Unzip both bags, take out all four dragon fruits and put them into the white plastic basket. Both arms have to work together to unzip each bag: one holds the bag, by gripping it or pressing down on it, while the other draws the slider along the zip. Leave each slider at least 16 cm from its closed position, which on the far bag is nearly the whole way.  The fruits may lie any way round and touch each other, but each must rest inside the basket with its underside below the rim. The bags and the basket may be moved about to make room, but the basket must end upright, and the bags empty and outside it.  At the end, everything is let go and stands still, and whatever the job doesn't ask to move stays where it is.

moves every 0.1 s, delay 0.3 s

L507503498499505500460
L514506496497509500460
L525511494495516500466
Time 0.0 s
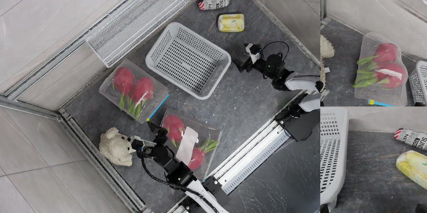C582 R597814357430533563567501574093 L486778260443547567553459574094

L532513490493521501485
L537514489492525501492
L540517489492527501500
L542519490491528500500
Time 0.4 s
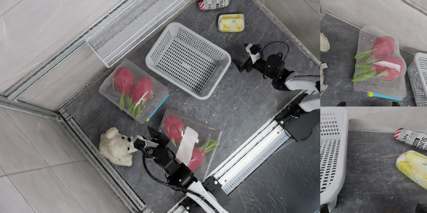C582 R597814357430533563567501574093 L490780260449550570559460571044

L544520490491529499500
L544519490491529499500
L545519489491529499500
L546520488492529499500
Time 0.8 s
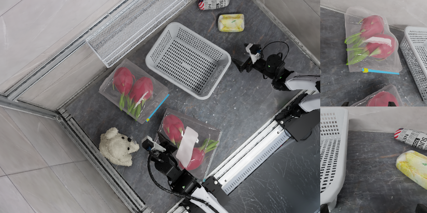C582 R597814357430533563567501574093 L500785256466555576574466558040

L547519487492529499500
L546519486492529499500
L546518486492529498500
L547518486493530498500
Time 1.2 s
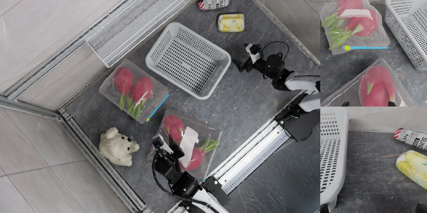C582 R597814357430533563567501574093 L512790254486562578587470539040

L547517486493530498500
L546516486493530497500
L547515486493530497500
L545512485493529496500
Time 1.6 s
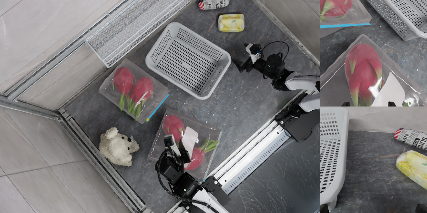C582 R597814357430533563567501574093 L523795250506568573594472519040

L543510483494529496500
L540507482494528496500
L536504483495527496500
L529499486497521497500
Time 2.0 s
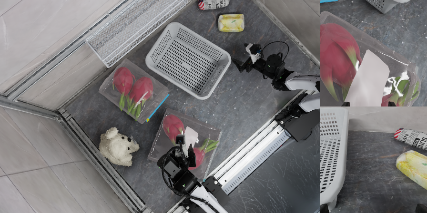C582 R597814357430533563567501574093 L534802246525574562596471495040

L523499490499516497500
L521500493500513497500
L519501495499511496500
L518503495498509496500
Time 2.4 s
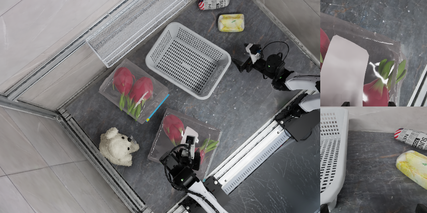C582 R597814357430533563567501574093 L542805242539577550592470475040

L517504495498507495500
L517505494498506495500
L516506494497506495500
L515505495498506496500
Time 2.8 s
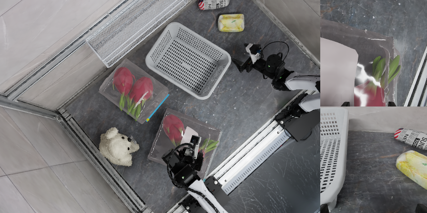C582 R597814357430533563567501574093 L546806242543578546589471466040

L512503496498504496500
L509502496498503496500
L507500496499502496500
L507500496499502496500
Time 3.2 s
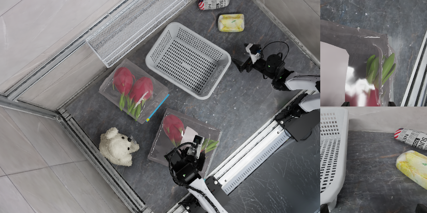C582 R597814357430533563567501574093 L548808241546578543587469462040

L507499496499501496500
L507499496499501496500
L507499496499501496500
L506499496499501497500
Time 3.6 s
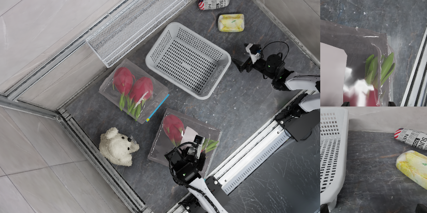C582 R597814357430533563567501574093 L549808241546578542587469461040

L505499497
L503499498
L502500499
hold
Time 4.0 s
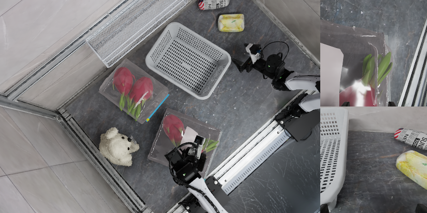C582 R597814357430533563567501574093 L550808240548577541586467461040

hold
hold
hold
L504507504
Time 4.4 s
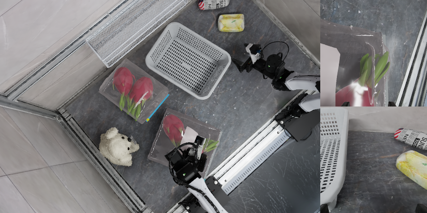C582 R597814357430533563567501574093 L550808240549577541585466461040

L508514507
L506513507
L502512510
L499509512502497502500
L501511511501497502500
L500509511501497502500
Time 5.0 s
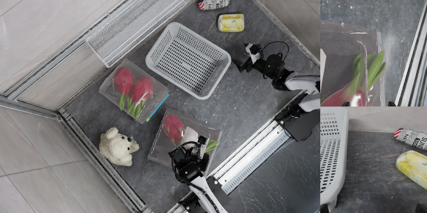C582 R597814357430533563567501574093 L554812240551577538584464459040

L498508510501497502500
L497508510501497502500
L497509509501497502500
L498510508500497502500
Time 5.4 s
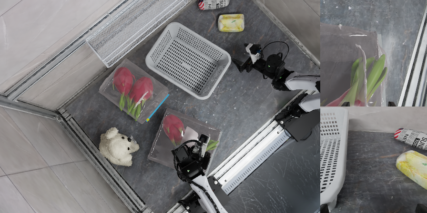C582 R597814357430533563567501574093 L556815242552576538584464458040

L497508507500497502500
L496505507500497502500
L494503506500497502500
L494503505499497502500
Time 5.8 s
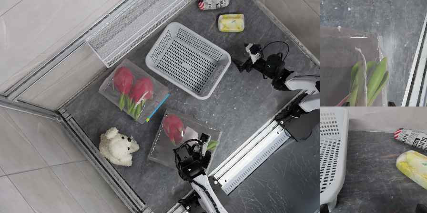C582 R597814357430533563567501574093 L557817243552576539584465458040

L495503503499497502500
L495503503499497502500
L495503502
L496503501
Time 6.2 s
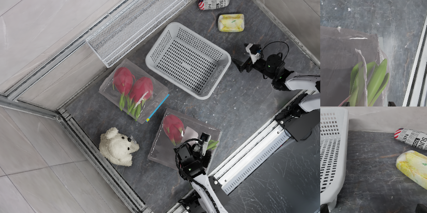C582 R597814357430533563567501574093 L558818243552576539584465458040

L498502500
L498502500
L499502499
L499502499
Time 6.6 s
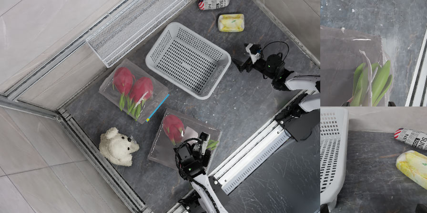C582 R597814357430533563567501574093 L557818244550576540585465460040

hold
hold
L500501499499500500460
L500501499499500500460
L501499500500500499484
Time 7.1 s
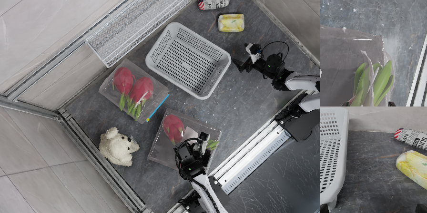C582 R597814357430533563567501574093 L557818244550577540585466460040

L501498500
L501498500
L502498500
L502498500
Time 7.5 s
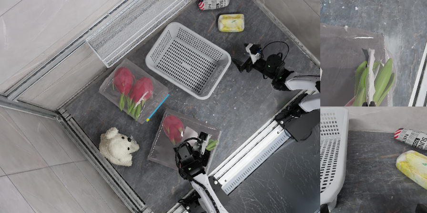C582 R597814357430533563567501574093 L556819244549578540586467461002

L502498500
L502498500
L502498500
L502498500
L501498500
L501498500
L501498500
L501498501
L501498501
L501498501
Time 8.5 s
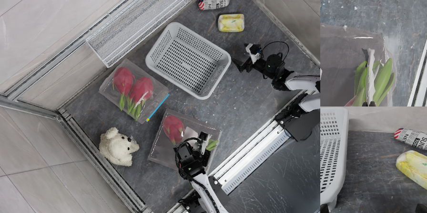C582 R597814357430533563567501574093 L556819244549577540585466461002

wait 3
R502503486499498498460 L503495505
R503506471499496496460 L505492509501499501499
R506509459499494495464 L509491516501497501499
R505509455499493494484 L510491522501494501499
R507510458499494493492 L509492525501491502499
R506509470499497494500 L504494522500490502499
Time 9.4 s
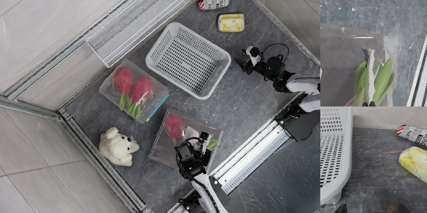C582 R597815352429535561565501576050 L558818245550577539585466459002

R507511470499497493500 L503495522500487502499
R507514467498497492500 L504495523500485502499
R508515459498495492500 L507496524501483502499
R508512470498497494500 L504496520501485502499
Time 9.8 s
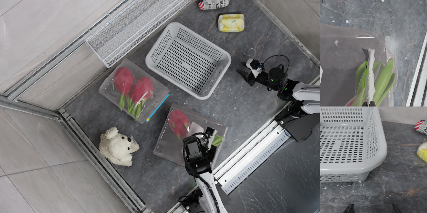C582 R598816338425538554558499582039 L563817250549577541585467460002

R509513471497498493500 L499497523503482504499
R509515468497498492500 L498500523503480504499
R507515460497496492500 L500501523503478505499
R509514471498499493500 L496501520503481505499
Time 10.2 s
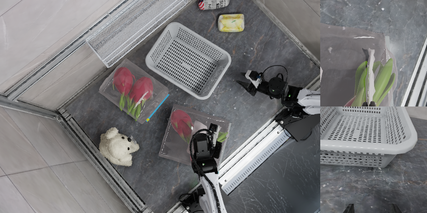C582 R598818326423542547550496586039 L568816253547578542588464469002

R509515474498500493500 L494503523503479505499
R509515471498500493500 L493505525504477505499
R507513463498497493500 L494509527504476505499
R507510475498500495500 L493508524504479505499
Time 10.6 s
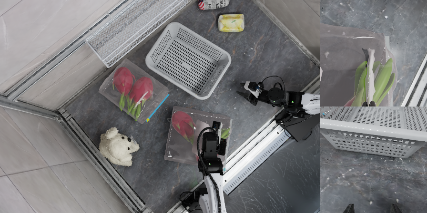C582 R597820313421547539542496591039 L572816256541579546591465479002

R505508477498501495500 L488504521504483505499
R502505474498500496500 L486502516504487505499
R499503464498497496500 L486502512504490505499
R497499474 L488502510504492504499
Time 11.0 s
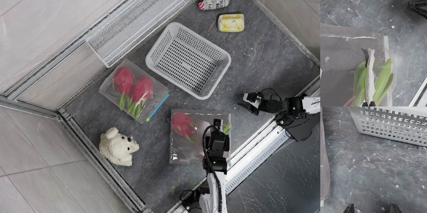C582 R598824300421553531534495594039 L574818260534579551593466492002

R497498475499500499500 L489502509503493504499
R497499472499499499500 L489502509503493504499
R496499464498497499500 L491502508503494504499
R496497473498499500500 L493501506502496504499
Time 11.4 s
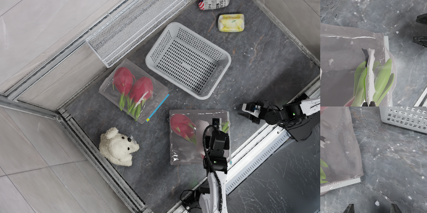C582 R598827288422558524526495596039 L573818262531579553594466496002

R496497473499499500500 L495500504502498503499
R496497470499499500500 L498500502
R496499462499496500500
R497497472
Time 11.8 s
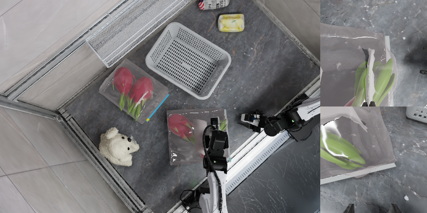C582 R598828277422560517519496598039 L571819264526579556595469500002

R498497472499499501500
R498496469499498501500
R499496461499496500500
R499497471
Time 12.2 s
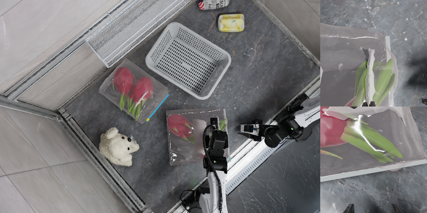C582 R598829265422562510511497599039 L571819264525579557595469501002

R500497472499499501500
R502497470500498501500
R503497464500497501500
R501496470500498501500
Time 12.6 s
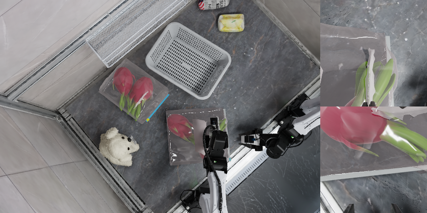C582 R598828252422563503503499600039 L571819264525579557595469501002

R497499477500499502500
R495501483
R495502484501500502500
R494499483
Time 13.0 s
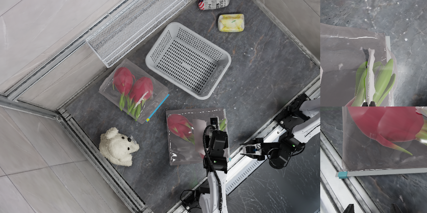C582 R599828241423563497497501600039 L571819264525579557595469501002

R493497485499500503500
R493497487
R494497489
R495497489500500503500
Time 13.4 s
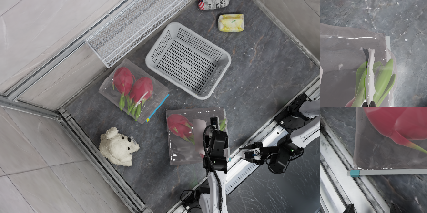C582 R598831236424564496494499600039 L571819264525578557595469501002

R495497489
R495498490500500502500
R496497492
R496496495
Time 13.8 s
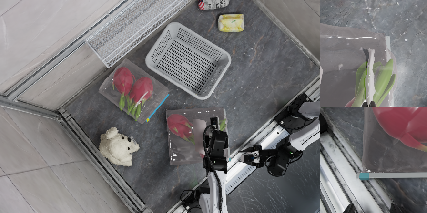C582 R597831233423564495493500600039 L571819264525578557595469501002

R497497496
R497497497
R497497497
R497497497
